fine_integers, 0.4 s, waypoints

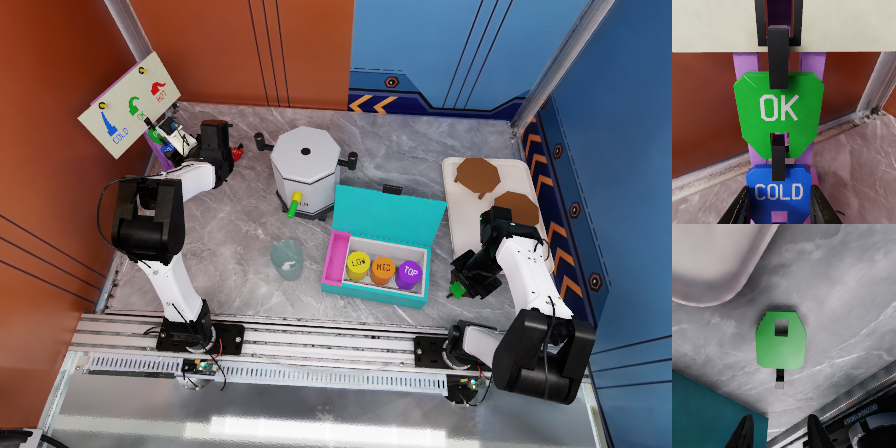R 147 -312 69, -8 11 -99, -79 -61 0, 31. L 446 441 150, 40 87 -29, 91 -41 1, 37. Camera -141 -9 913, 46 1 -89, 6 -100 2
14701,-31157,6898,-27555,13544,1904,3128,44557,44079,15035,-17703,-11466,-13205,3711

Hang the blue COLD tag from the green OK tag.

14673,-31167,6899,-27555,13550,1921,3246,44559,43979,15004,-17685,-11490,-13274,3500
